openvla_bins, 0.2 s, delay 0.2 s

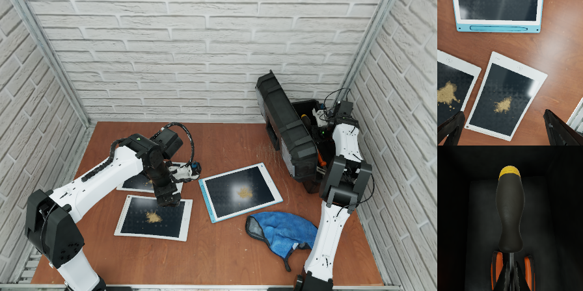R 397 -45 1064, -14 5 99, 98 -11 14, 5. L -149 148 816, 17 59 79, 31 73 -61, 89. Camera 885, 1 -63 -77

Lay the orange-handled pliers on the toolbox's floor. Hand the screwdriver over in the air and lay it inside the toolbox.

127 133 139 128 128 127 0 128 128 128 128 128 128 245
